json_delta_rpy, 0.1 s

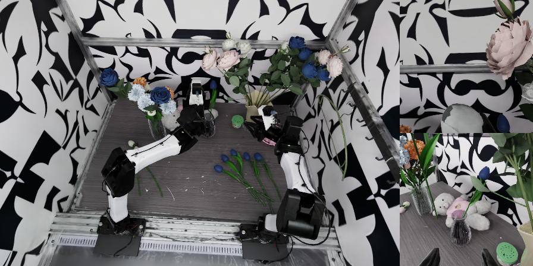R 391 -226 291, 66 73 -19, 74 -67 -1, 38. L 453 8 417, 97 10 22, 11 -99 -4, 23. Camera -164 -40 997, 56 3 -83, 5 -100 0

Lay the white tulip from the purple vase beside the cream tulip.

{"left": {"position": {"x": -12.9, "y": 3.0, "z": -19.2}, "rotation": {"roll": 3.9, "pitch": 3.6, "yaw": -1.9}, "grip": 0.13}}
